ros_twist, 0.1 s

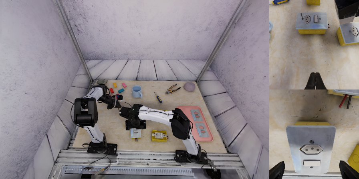R 141 81 77, 0 -1 -100, 16 -99 1, 89. L 286 220 124, 2 -71 -70, -100 -3 0, 0. Camera -186 57 890, 65 6 -76, 9 -100 0

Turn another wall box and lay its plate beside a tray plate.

right_twist: {linear: {x: -0.005, y: -0.015, z: -0.047}, angular: {x: -0.09, y: 0.02, z: 0.00}}
right_gripper: {position: 0.090}
left_twist: {linear: {x: 0.000, y: 0.000, z: 0.000}, angular: {x: 0.00, y: 0.00, z: 0.00}}
left_gripper: {position: 0.000}
